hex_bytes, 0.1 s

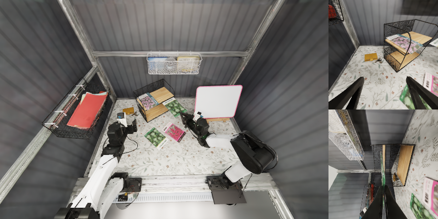R 122 613 455, -55 8 83, 4 100 -7, 2. L -245 594 383, -1 33 94, 100 -2 1, 87. Camera 797, 0 78 63, 100 1 0

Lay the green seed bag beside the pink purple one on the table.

8008047E8800800800FFF800800800800800800011
